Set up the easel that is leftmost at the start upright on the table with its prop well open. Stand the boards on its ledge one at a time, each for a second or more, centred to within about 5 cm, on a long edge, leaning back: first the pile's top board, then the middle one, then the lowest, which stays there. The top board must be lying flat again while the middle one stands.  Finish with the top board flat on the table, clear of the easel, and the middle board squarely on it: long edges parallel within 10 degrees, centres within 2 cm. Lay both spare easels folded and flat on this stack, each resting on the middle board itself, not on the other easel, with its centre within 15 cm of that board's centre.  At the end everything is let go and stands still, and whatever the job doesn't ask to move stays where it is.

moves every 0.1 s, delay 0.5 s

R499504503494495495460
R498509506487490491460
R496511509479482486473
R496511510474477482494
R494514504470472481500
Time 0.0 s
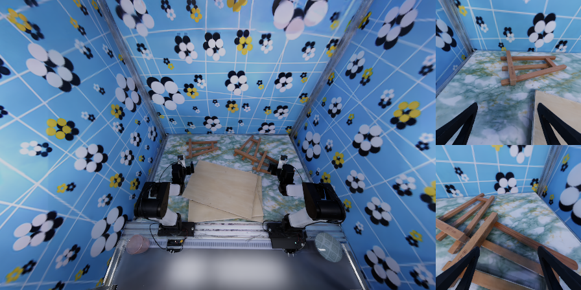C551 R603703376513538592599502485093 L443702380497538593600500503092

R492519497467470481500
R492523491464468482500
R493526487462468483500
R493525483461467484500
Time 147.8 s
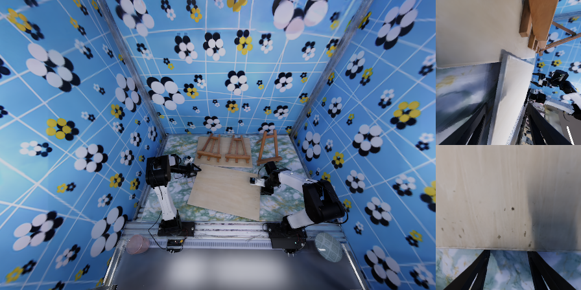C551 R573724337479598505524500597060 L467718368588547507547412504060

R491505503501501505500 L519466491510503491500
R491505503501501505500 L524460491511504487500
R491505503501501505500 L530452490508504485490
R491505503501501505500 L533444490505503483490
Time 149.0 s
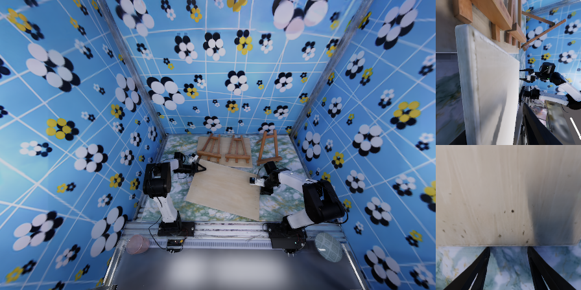C551 R573724338478597506523500597060 L479703363592539509539409491044

R506501495497502498500 L504489499500500499488
R506500496498502498500 L504490499500500499493
R514488495498502498500 L504490499501500499493
R521477494499502497500 L504489499
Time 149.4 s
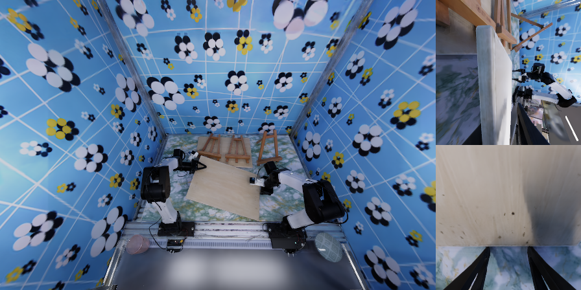C551 R572724338478597506523500597060 L481693363593535509536407491027

R522473494499502497500 L505489499
R524475492499501497500 L504489499502501499491
R524482489496500497500 L504490499502501499491
R524487487495499497500 L502492499501500499492
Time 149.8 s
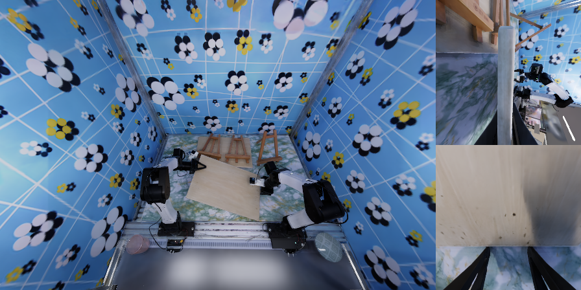C551 R573724337478597505523501597060 L481692363593535509535407494011

R520488489496499498500 L501495500
R517489490497499498500 L500497500
R514490491
R513491493
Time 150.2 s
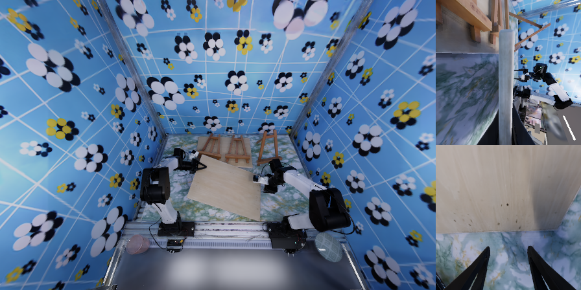C551 R577716337478597508525498597060 L482692363593534509535407493009

R512492494
R512492494
R512492494
R510494495
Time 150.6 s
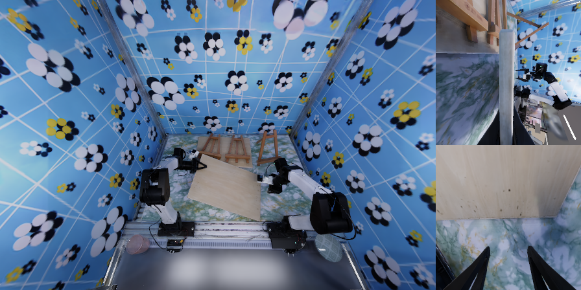C551 R582712335479598505526500597060 L482690362594534509535407492008

R508496496
R506498496
R506498496
R506498497
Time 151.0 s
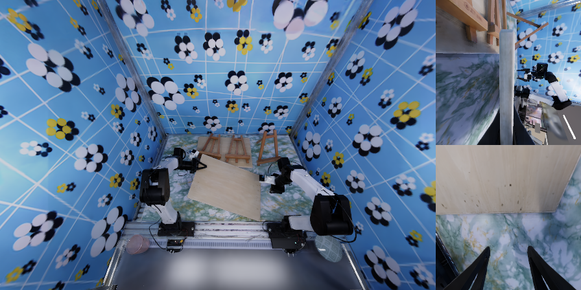C551 R584710334479598505525501597060 L482690362594534509535407492008

R505498498
R504499499
R503500499
R502500499
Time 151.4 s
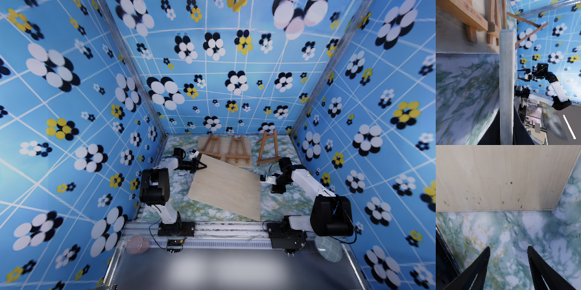C551 R585709334479598504525501597060 L482690362594534509535407492008

hold
hold
hold
hold
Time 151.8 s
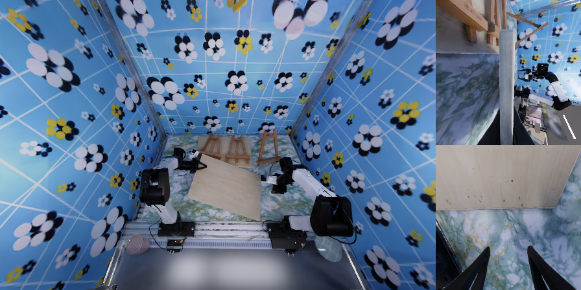C551 R586709333479598504525502597060 L482690362594534509535407492008

hold
hold
hold
R504493493 L503492497498501495493
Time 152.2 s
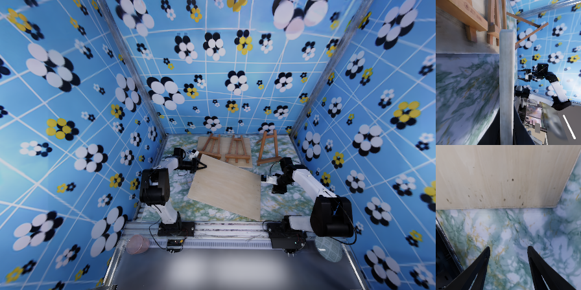C551 R586709333479598504525502597060 L482690362594534509535406492008

R508485485 L506484494496502490493
R511478478 L509465499499503488493
R511475473 L511446504501503487493
R509480474 L517428515509504487493
R506485477497498501500 L522415523516506486493
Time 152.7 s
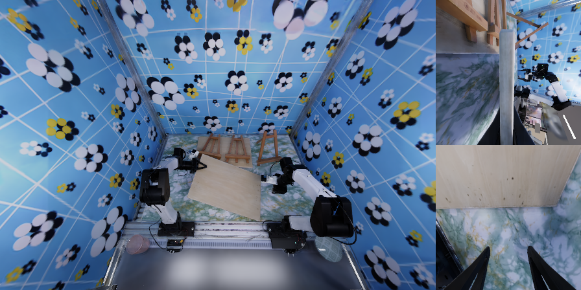C551 R587709333480598504525502597060 L482690362594534509534406492008

R503493483496497501500 L528416526520507487493
R501497490497498501500 L531423527522508488493
R499500494498498501500 L536432527523508489493
R499500497 L540439529525507491493
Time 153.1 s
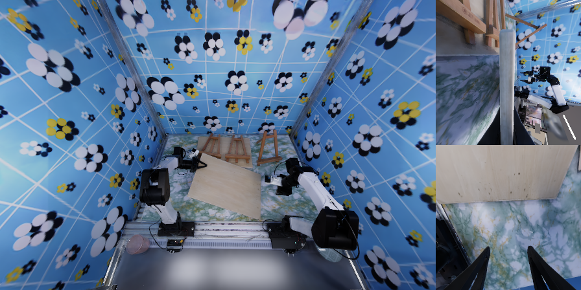C551 R590702328480598507527498596060 L483687364594533510534407490008

L544445532526505492493
L546451536527503492493
L548454537529499492493
L549451538531496491493
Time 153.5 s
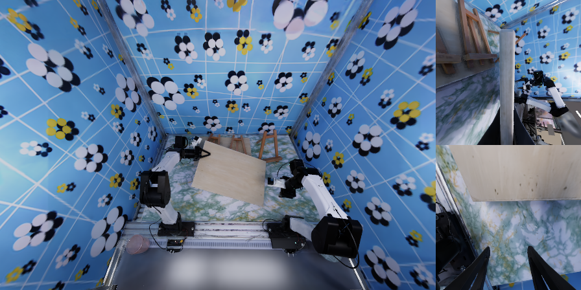C551 R591699324480598505526500597060 L490669375595528514531409471008

L549449535533493488493
L549445533534491486493
L548445530535488484493
L548443528536486482493
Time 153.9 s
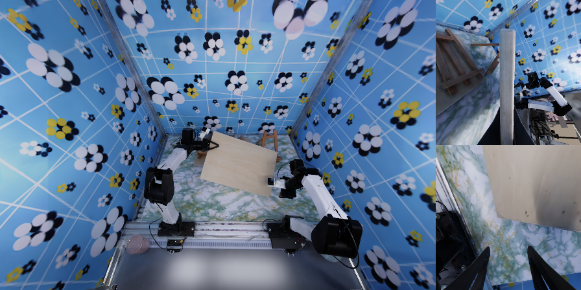C551 R591699323480598504525501597060 L504658382597519511522415452008

L546444524536483479493
L544443521537481477493
L537445517535480476493
L531443514535479475493
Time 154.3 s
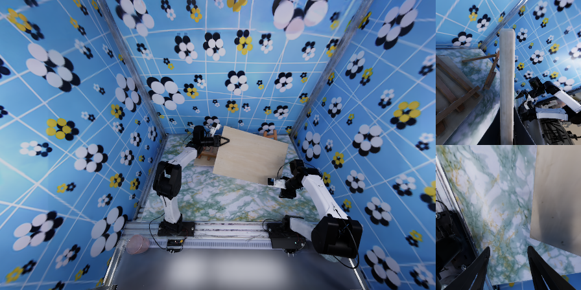C551 R591699323480598504525501597060 L521656388598511514517424437008

L519440512533480476493
L509435512531480477493
L497430512529482478493
L491426511527484479493
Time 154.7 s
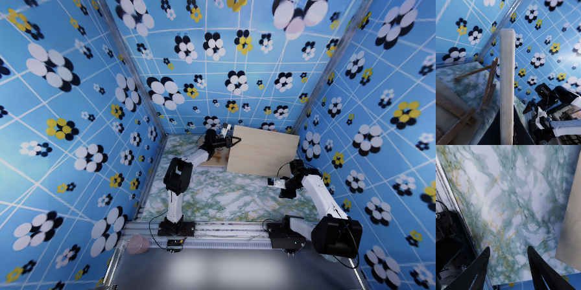C551 R591699323480598504525501597060 L539657391598501519515434426008

L487425511525486480493
L487427510524487481493
L487430509523488482493
L488431508523489483493
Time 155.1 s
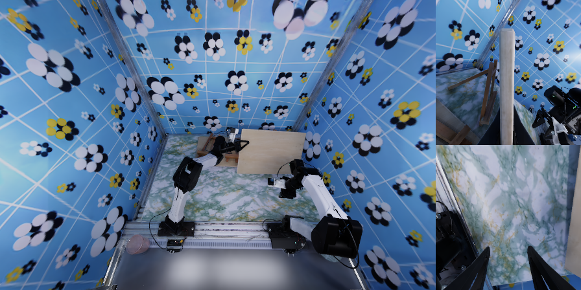C551 R591699323480598504525501597060 L551663390597494525517440422008

L487435507522489483493
L488444505519490485493
L488457502515492487493
L490468500512494490493
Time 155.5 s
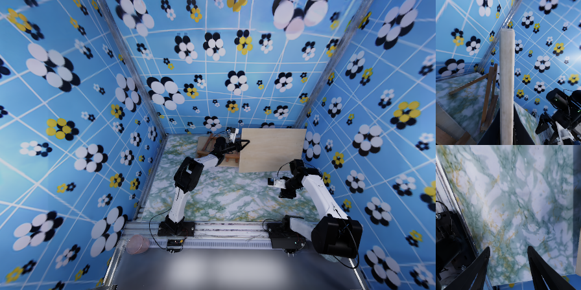C551 R591699323479598504525501597060 L551661391595490528518443420008

L492474498510496492493
L494478496508498494493
L495482496507499495493
L497486496505500497493
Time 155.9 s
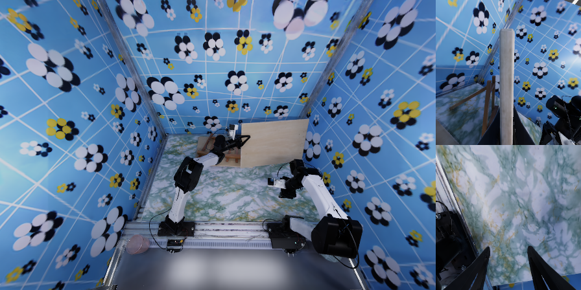C551 R591699323479598504525501597060 L550651393593481532518450415008

L498490496503500498493
L499494498
L499496498
L499497499
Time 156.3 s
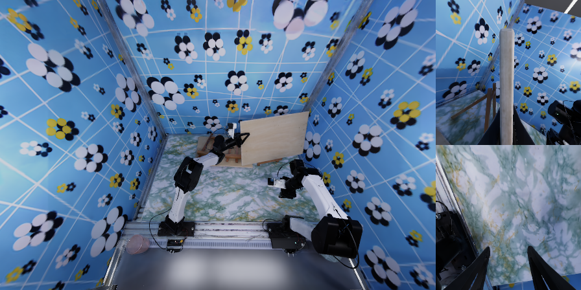C551 R591699323479598504525501597060 L549647394590474534519454414008

L499498499
L499498499
L499497499
L499498499
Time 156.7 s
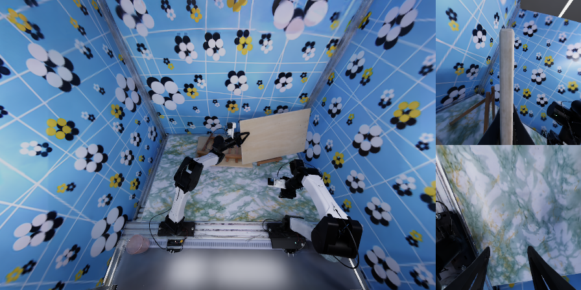C551 R591699323479598504525501597060 L549645393590471533518456412008

L500498499
L500498499
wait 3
L501503501
L501504501
L501504501
L500504501
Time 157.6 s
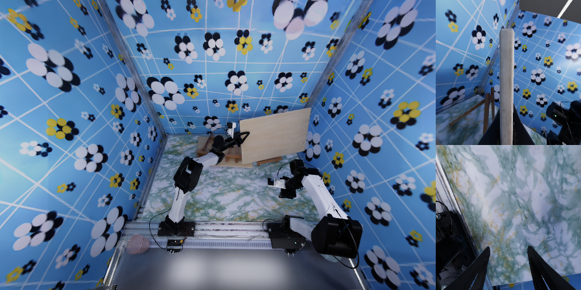C551 R591699323479598504525501597060 L548644393589470533518457412008

L500503500
L500502500
hold
L502513510499500501493
